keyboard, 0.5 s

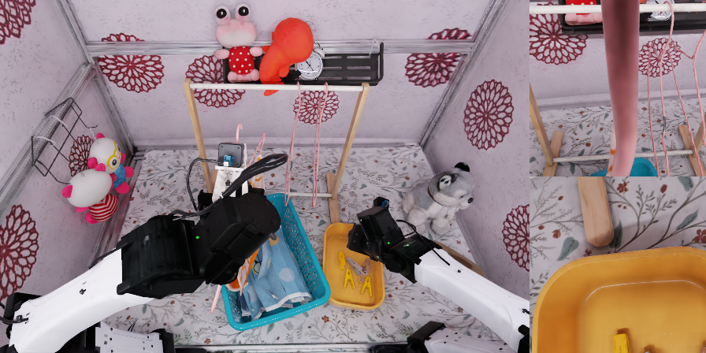R 253 760 415, -6 78 62, 95 25 -21, 42. L -42 419 339, 11 26 96, 99 1 -12, 4. Camera 886, 0 77 64, 100 1 0

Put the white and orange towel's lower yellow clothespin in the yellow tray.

R> a34 r99 s20 k4 q3 j15 z5 L> x4
